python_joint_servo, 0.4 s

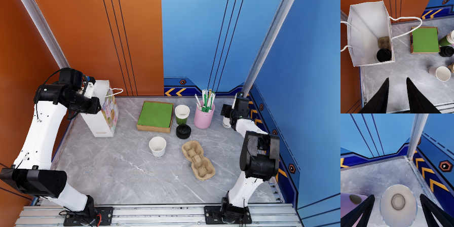R joints -12 103 67 3 4 2, 502 -421 145, 81 -23 -54, -28 -96 0, 93. L joints -3 91 110 -77 3 4, 364 278 315, 54 -7 -84, -13 -99 -1, 35. Camera -137 -47 858, 65 -1 -76, -1 -100 0
right.servo_j([-0.207, 1.792, 1.164, 0.051, 0.063, 0.036])
right.gripper.move(0.093)
left.servo_j([-0.057, 1.587, 1.928, -1.348, 0.049, 0.074])
left.gripper.move(0.035)

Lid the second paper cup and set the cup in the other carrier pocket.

right.gripper.move(0.094)
left.servo_j([-0.390, 1.501, 1.661, -1.105, -0.030, -0.063])
left.gripper.move(0.075)
